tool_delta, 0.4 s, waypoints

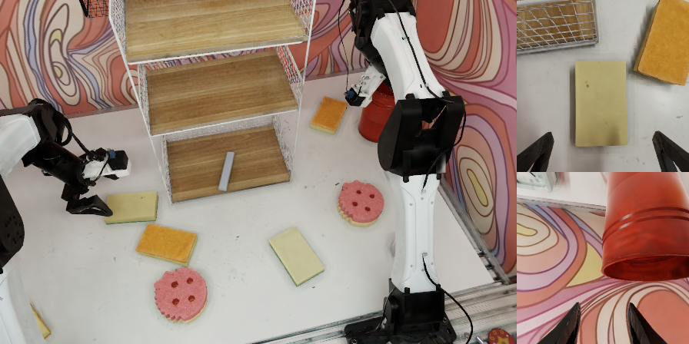R 323 575 674, 63 74 22, -34 1 94, 43. L -332 714 466, 48 88 2, 7 -2 -100, 95. Camera 789, 0 81 59, 100 1 0

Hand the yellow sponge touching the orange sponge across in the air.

R527464485504515514501 L487498527501499500501
